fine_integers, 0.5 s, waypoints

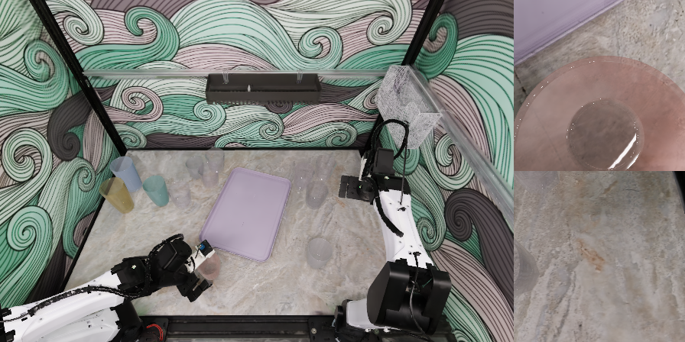R 360 -380 201, 56 -12 -82, -21 -98 1, 96. L 152 121 66, 35 -43 -83, -77 -64 0, 96. Camera -129 -58 877, 65 0 -76, 0 -100 -1
36014,-38018,20092,29185,-3053,9128,9583,15216,12117,6603,25242,-11875,7623,9578

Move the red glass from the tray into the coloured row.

36030,-38017,20101,29177,-3052,9153,9680,17154,9816,6132,24999,-11738,8009,9680
